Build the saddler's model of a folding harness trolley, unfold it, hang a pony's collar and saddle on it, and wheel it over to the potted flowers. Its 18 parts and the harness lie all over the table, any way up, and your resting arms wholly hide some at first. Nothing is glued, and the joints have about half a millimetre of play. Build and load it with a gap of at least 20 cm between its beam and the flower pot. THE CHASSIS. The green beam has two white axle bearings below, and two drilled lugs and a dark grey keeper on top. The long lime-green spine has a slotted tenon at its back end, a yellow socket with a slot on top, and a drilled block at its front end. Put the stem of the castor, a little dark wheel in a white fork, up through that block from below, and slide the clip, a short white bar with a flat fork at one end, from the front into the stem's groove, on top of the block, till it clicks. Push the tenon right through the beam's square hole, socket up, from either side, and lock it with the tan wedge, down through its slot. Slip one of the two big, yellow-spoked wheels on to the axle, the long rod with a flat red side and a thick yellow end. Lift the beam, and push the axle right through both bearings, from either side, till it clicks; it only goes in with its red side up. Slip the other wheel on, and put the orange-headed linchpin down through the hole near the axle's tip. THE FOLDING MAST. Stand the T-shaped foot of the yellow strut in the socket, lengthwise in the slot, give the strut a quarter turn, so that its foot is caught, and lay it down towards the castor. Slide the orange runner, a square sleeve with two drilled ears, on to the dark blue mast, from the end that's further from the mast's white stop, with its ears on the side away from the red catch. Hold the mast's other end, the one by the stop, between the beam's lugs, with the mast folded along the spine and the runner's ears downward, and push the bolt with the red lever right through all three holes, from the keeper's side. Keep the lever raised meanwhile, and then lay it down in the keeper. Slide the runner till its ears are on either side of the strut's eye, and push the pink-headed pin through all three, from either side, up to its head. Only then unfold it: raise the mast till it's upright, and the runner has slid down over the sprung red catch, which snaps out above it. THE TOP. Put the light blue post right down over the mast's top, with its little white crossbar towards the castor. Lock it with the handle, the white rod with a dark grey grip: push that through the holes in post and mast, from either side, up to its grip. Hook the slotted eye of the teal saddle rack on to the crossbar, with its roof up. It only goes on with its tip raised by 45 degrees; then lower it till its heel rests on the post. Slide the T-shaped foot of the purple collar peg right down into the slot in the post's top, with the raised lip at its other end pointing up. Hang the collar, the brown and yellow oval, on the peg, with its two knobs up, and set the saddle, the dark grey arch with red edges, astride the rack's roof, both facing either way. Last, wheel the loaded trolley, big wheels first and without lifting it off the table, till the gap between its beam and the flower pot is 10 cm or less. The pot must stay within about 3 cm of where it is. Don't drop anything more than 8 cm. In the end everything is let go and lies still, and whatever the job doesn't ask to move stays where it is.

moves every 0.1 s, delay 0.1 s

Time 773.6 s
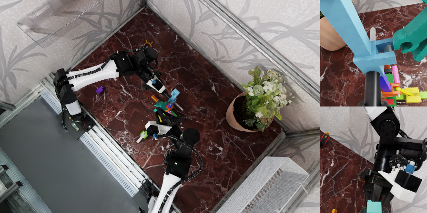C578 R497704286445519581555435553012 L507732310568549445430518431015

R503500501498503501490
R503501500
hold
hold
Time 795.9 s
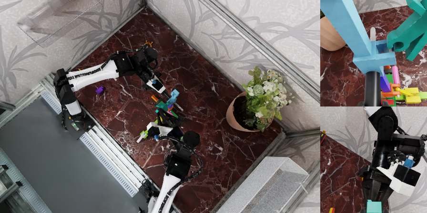C578 R499705286447517583557434550012 L507732310567549445430518431015

R501504501
R501504501
R501504501
R501503501
R501503501497501501490
R501503501497501501490
R501503501
R500503500
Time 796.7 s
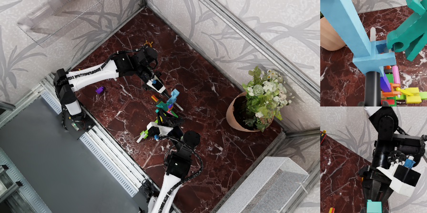C578 R499705286447517583556434550012 L507732310568549445430518431015

R500503500
R500503500
R500502500
R500502500
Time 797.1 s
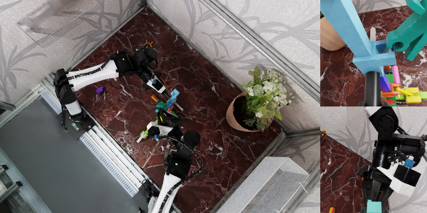C578 R499705286447517583556434550012 L507732310568549445430518431015

R500502500
R500502500
R500502500
R501502500
R500501500
R499500501500500500490
R498500501
R499501502499501500490
R499501502
R499501502
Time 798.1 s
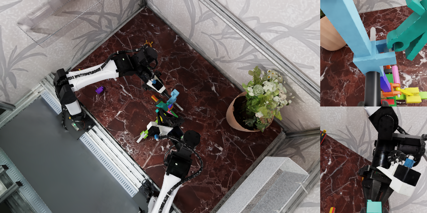C578 R499705286447518583557435550012 L507732310568549445430518431015

R498502502
R498502502
R498502503
R499501503
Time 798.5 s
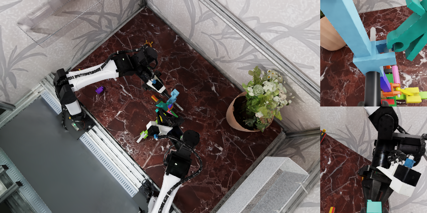C578 R499705286447518583557435550012 L507732310568549445430518431015

R500501502
R502500502
R502501501
R502502500
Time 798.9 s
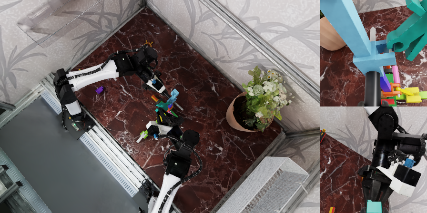C578 R499705287447518583557435550012 L507732311568549445430518430015

R500502499
R497503499
R497503500
R497503501
R497502501
R498502502
R499502502
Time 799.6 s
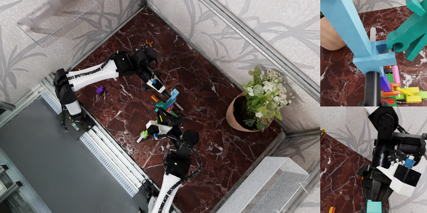C578 R499705287448518583557435550012 L507732311568549445431518430015

R501503502
R502503501
R502504501
R502504501
R501504501
R501504501
R501504501
R501504501
R501504501
R501504501
R501504501
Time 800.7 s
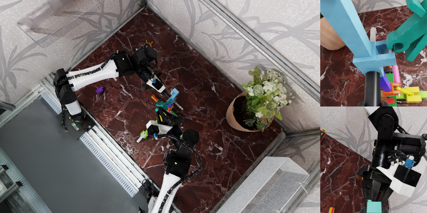C578 R499705287447518583557434550012 L507732311568549446431518430015

R501503500
R500503500
R500503500
R500503500
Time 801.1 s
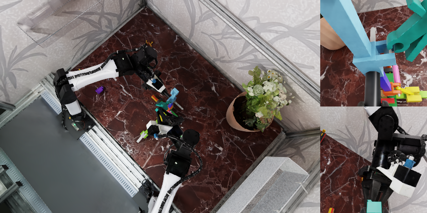C578 R499705287447517583556434550012 L507732311568549446431518430015

R500503500
R500503500
R500503500
R500503500
R498499497
R495495493500501500490
R493491491
R492488489
R494488492
R494488493 L500500503
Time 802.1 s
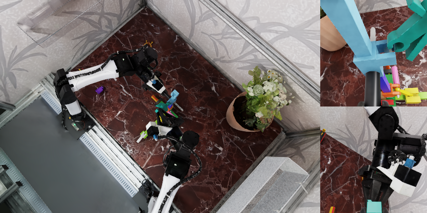C578 R499705286448518583557435550012 L507732310567549445430518431015

R494488494 L500500504
R494488495 L500500504
R494488495 L500500504
R494488495 L500500502
R494489495
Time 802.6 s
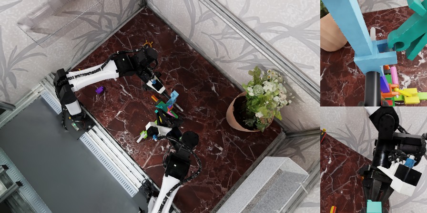C578 R498705285448519584557435550012 L507732310567549444430517431015

R495489496 L501500502
R496489497503499499490 L502500503
R497490498503498499490 L502500504
R497490498504498498490 L502500504
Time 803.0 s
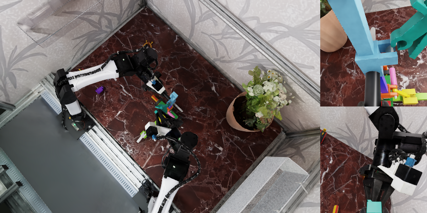C578 R498705285449520584559437550012 L507732309566549443429517431015

R497492498504498498490 L502500504
R497493499504498498490 L502500504
R498493499504498498490 L502500503
R498493499504498498490 L502500503
R498493499504498498490 L502500503
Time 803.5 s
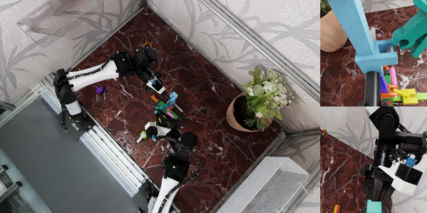C578 R498705285449520584559437551012 L507732309567549444429517431015

R498493499504498498490 L501500503
R499493500504499498490
R500493500504499498490
R500493501504500498490
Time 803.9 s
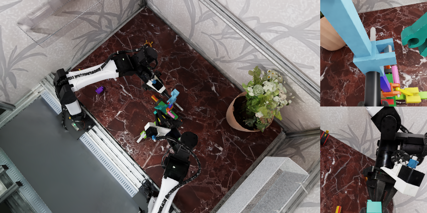C578 R497705284448520583559438552012 L507732310568549445430518431015

R500493501504500498490
R501495501503500498490
R501496500
R501498500
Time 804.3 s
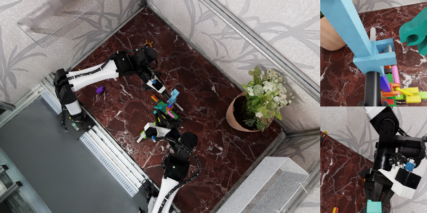C578 R497703284448519583557436550012 L507732310568549445430518431015

hold
hold
hold
hold
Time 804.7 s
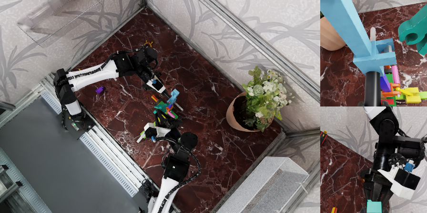C578 R497703284448518583557435550012 L507732310568549445430518431015

hold
hold
hold
R500500499
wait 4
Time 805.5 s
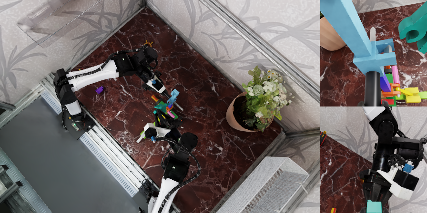C578 R497703284448518583557434550012 L507732310568549445430518431015

hold
R500501502
R500501504
R501502505498500501490
R501503506
R502507507497500501490
R503511507496500502490
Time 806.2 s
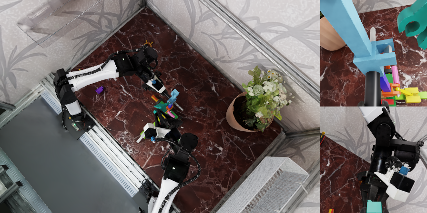C578 R497701284448517584556433549012 L507732310567549445430518431015

R503513507496500502490
R503512507496500502490
R503511506497500501490
R503510505497500501490
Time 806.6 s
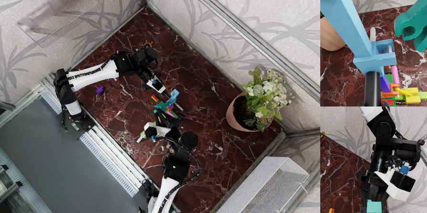C578 R497701285448518584557434549012 L507732310567549445430518431015

R502509505497500501490
R502509505497500501490
R502509505497500501490
R502508504
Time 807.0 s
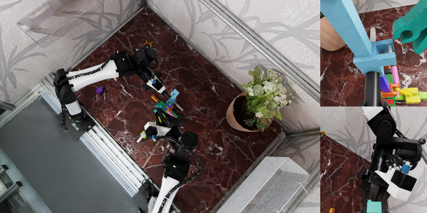C578 R498702286448518583557435550012 L507732310567549445430518431015

R501504502
hold
hold
hold
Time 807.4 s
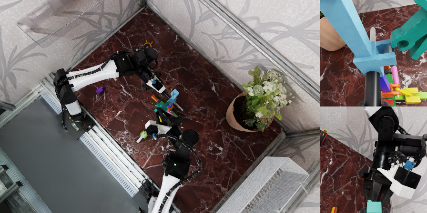C578 R498704286448520583557436551012 L507732310567549445430518431015

hold
R499500500
R499502500
R499502500
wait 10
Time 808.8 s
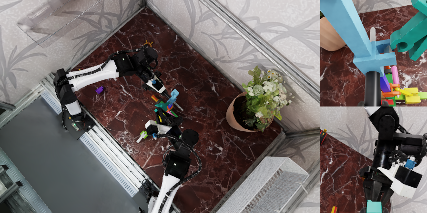C578 R498704286448520583557436551012 L507732310567549445430518431015

hold
hold
R500499500
R501500500
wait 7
R501501501
hold
R501502501
R502503501
R502503502
R501503502
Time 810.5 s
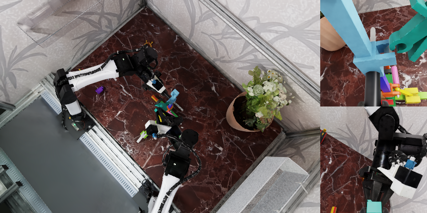C578 R498705287448520583557436551012 L507732310567549445430518431015

R501503502
R501504502
R502504502
R501504502
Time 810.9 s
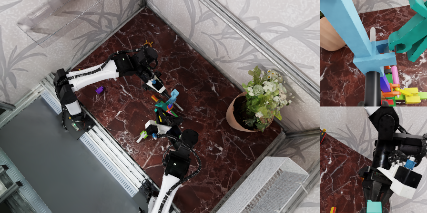C578 R498705287448519583557435551012 L507732310567549445430518431015

R501504502
R501504502
R501504502
R501504502
R501503502
R501502501
hold
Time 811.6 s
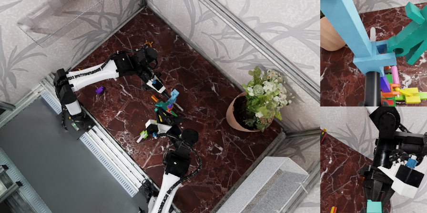C578 R498706287448520583557436551012 L507732310567549445430518431015

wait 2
R500501500
R501501501
R501502501
R502503502
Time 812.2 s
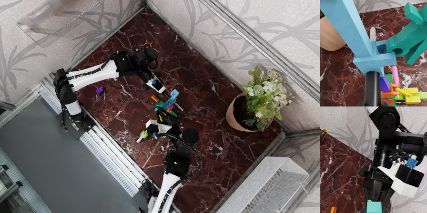C578 R498706287448519583557436551012 L507732310567549445430518431015

R502503502500501500490
R501503502
R501503501
R501503501
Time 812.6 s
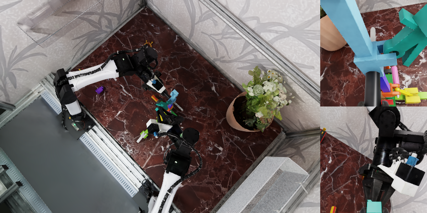C578 R499706288448519583557436551012 L507732310567549445430518431015

R501503501
R501502501
R501502501
hold
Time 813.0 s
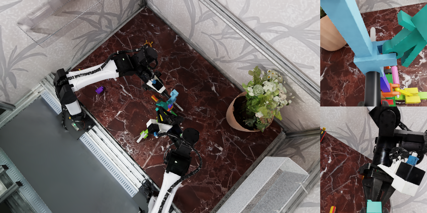C578 R499707288448519583557435551012 L507732310567549445430518431015

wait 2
R500502501
R499502501500500500490
R500503501
R500504502500501499490
R500504502
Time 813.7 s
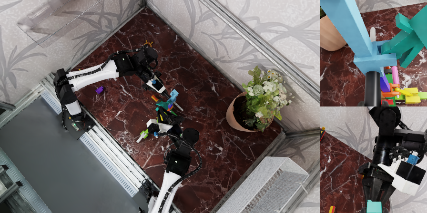C578 R499707288448519583557435550012 L507732310567549445430518431015

R500504502
R501503501
R500502501
R500502501
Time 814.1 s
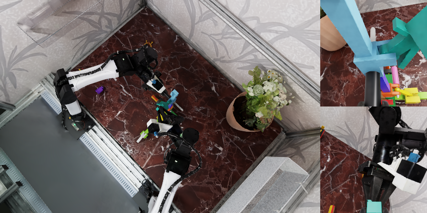C578 R499708288449519584557435550012 L507732310567549445430518431015

R500502501
R500502501
R500502501
R500502501
R500502501
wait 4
R498503499502500497490
R497505497505500495490
R496507495507500492490
R495507494508501491490
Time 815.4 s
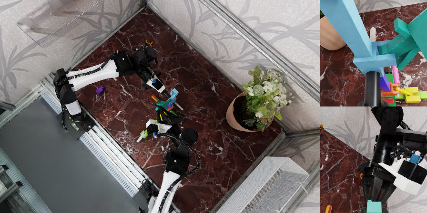C578 R499709289449518584554431547012 L507732311568549445431518430015

R495508494508501491490
R495508494508501490490
R496509494508501490490
R496509494508501490490
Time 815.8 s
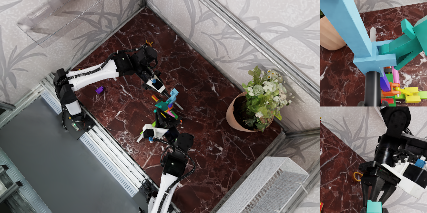C578 R497712287451515586546421540012 L507732311568549445431518430015

R496509494509501490490
R497509495509501490490
R497509495509501490490
R497509495508501490490
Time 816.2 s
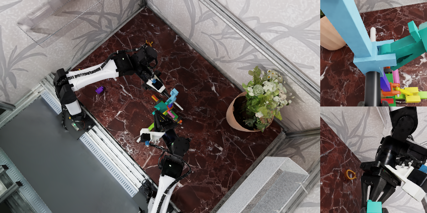C578 R496715286452511587536412531012 L507732311568549445431518430015

R497509496508501490490
R498509496508501490490
R498510496509501490490
R498510496509501491490
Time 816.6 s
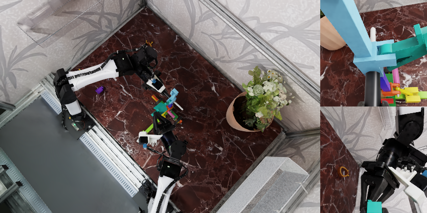C578 R495718285454508588526406522012 L507732311568549445431518430015

R499506497506501494490
R500505497505501494490
R500506498505501494490
R500506498505500494490
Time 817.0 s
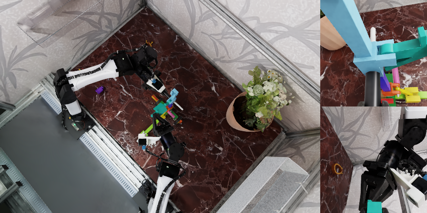C578 R494721284454504589517403514012 L507732311568549445431518430015

R500506498506500494490
R500506498506500493490
R500504499505500495490
R500502499502500497490
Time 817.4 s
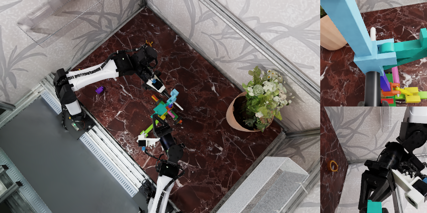C578 R494723284455502589510401507012 L507732311568549445431518430015

hold
hold
hold
R500499500500500501521
